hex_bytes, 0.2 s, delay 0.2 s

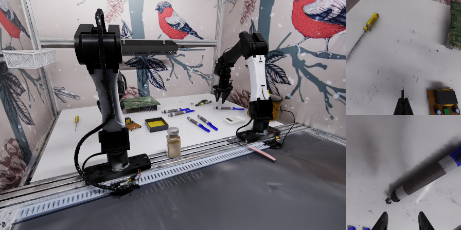R 297 330 1085, -8 100 0, 72 6 -69, 39. L -301 296 789, -46 64 62, 75 -9 65, 3. Camera 390, 0 37 93, 100 0 0

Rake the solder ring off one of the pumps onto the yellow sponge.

81481D7DA7ED84A63793C800800800800800800FFF
